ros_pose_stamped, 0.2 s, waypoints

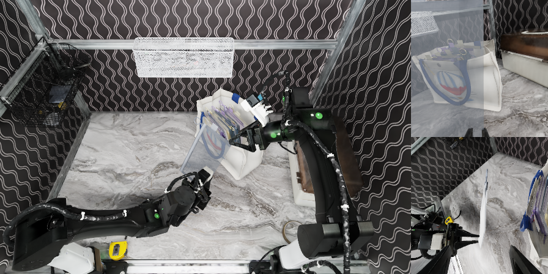R 301 -154 354, 24 82 -52, 76 -49 -43, 70. L 250 -65 193, 80 -54 -27, -59 -79 -18, 11. Camera -129 -55 885, 63 0 -78, 0 -100 0
right_pose: {position: {x: 0.3008, y: -0.1541, z: 0.3541}, orientation: {x: -0.808, y: -0.324, z: -0.305, w: 0.386}}
right_gripper: {position: 0.0700}
left_pose: {position: {x: 0.2503, y: -0.0653, z: 0.1930}, orientation: {x: 0.738, y: -0.303, z: 0.591, w: 0.123}}
left_gripper: {position: 0.0113}

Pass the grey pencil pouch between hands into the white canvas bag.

right_pose: {position: {x: 0.3054, y: -0.1440, z: 0.3474}, orientation: {x: -0.809, y: -0.324, z: -0.307, w: 0.383}}
right_gripper: {position: 0.0702}
left_pose: {position: {x: 0.2503, y: -0.0654, z: 0.1930}, orientation: {x: 0.738, y: -0.303, z: 0.591, w: 0.123}}
left_gripper: {position: 0.0000}
